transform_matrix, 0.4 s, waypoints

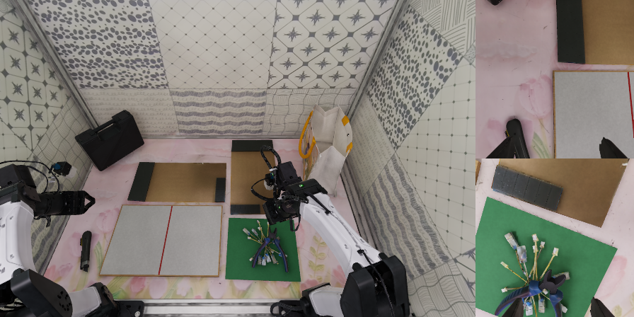R 260 -205 149, 25 15 -96, 34 -94 -6, 54. L 269 401 215, 54 -14 -83, -4 -99 14, 68. Camera -116 -79 896, 63 0 -77, 0 -100 0
right matrix: 0.907 0.337 0.254 0.260 0.307 -0.940 0.150 -0.205 0.289 -0.058 -0.956 0.149; gripper: 0.054
left matrix: 0.843 -0.045 0.537 0.269 0.037 -0.989 -0.140 0.401 0.537 0.138 -0.832 0.215; gripper: 0.068

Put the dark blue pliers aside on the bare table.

right matrix: 0.902 0.422 0.091 0.223 0.418 -0.906 0.064 -0.192 0.109 -0.020 -0.994 0.151; gripper: 0.045
left matrix: 0.899 -0.115 0.423 0.236 -0.008 -0.969 -0.245 0.400 0.438 0.217 -0.872 0.229; gripper: 0.062
